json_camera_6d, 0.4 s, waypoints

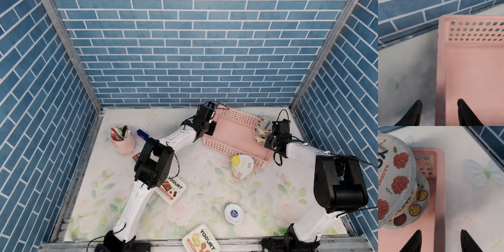R 415 83 972, 29 2 96, 90 34 -28, 47. L 100 -9 1039, 32 -11 94, 90 34 -27, 47. Camera 874, 1 -64 -77
{"right": {"position": [0.415, 0.083, 0.972], "rotation": [0.328, -0.941, -0.081, 0.898, 0.338, -0.281], "gripper": 0.047}, "left": {"position": [0.100, -0.009, 1.039], "rotation": [0.291, -0.933, -0.211, 0.900, 0.341, -0.271], "gripper": 0.047}}

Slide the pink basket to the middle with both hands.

{"right": {"position": [0.415, 0.081, 0.972], "rotation": [0.334, -0.938, -0.090, 0.896, 0.346, -0.280], "gripper": 0.046}, "left": {"position": [0.100, -0.005, 1.042], "rotation": [0.299, -0.932, -0.206, 0.896, 0.348, -0.274], "gripper": 0.046}}
